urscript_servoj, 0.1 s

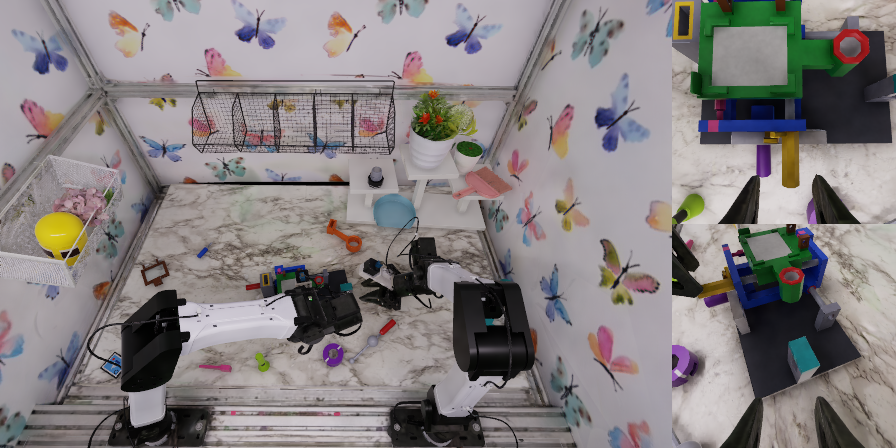R joints 2 96 49 -28 -53 -71, 298 -161 90, 14 80 -58, 98 -17 0, 37. L joints -68 111 84 -58 -30 -79, 215 -13 103, 49 12 -86, 20 -98 -2, 40. Camera -125 -75 881, 63 -1 -77, 0 -100 1
servoj([0.0285, 1.6729, 0.8563, -0.4921, -0.9166, -1.2387]) # right
rq_move(157) # right
servoj([-1.1911, 1.9401, 1.4659, -1.0189, -0.5160, -1.3737]) # left
rq_move(147) # left

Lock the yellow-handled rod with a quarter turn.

servoj([-1.1915, 1.9400, 1.4659, -1.0088, -0.5157, -1.3725]) # left
rq_move(146) # left
